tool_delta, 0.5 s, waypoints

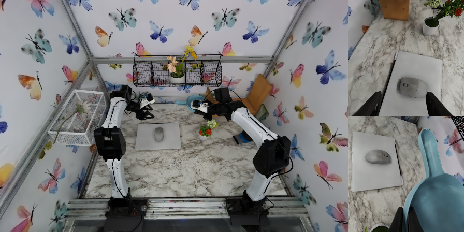R 126 631 559, -70 60 39, 17 -39 90, 8. L -138 664 582, 74 65 20, 26 0 -96, 61. Camera 884, 0 77 64, 100 0 0

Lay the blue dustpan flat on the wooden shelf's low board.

R456513417494495506492 L503502495498504500501
